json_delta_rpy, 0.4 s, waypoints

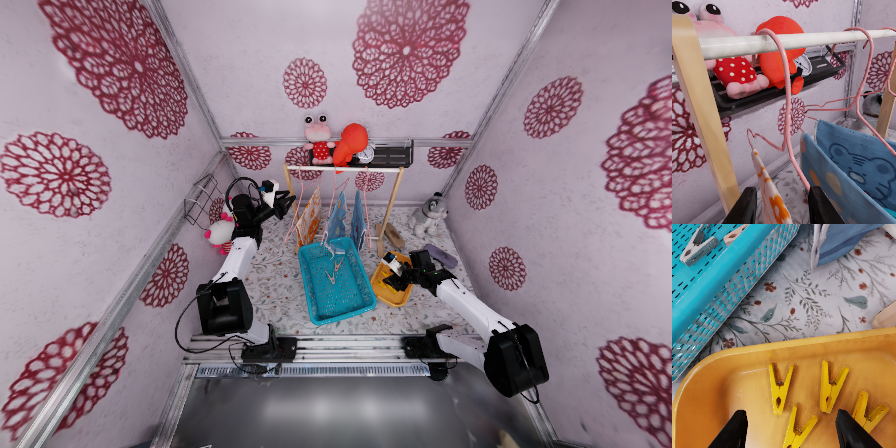R 248 -171 101, 38 49 -78, 78 -63 -3, 56. L 458 232 366, 72 -69 1, -69 -72 -8, 36. Camera -112 56 891, 63 0 -77, 0 -100 0

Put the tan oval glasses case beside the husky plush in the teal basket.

{"right": {"position": {"x": 103.5, "y": -68.4, "z": 7.0}, "rotation": {"roll": -2.2, "pitch": 6.1, "yaw": -9.3}, "grip": 0.89}, "left": {"position": {"x": -99.3, "y": 85.8, "z": -44.4}, "rotation": {"roll": 1.7, "pitch": 9.7, "yaw": 18.4}, "grip": 0.53}}
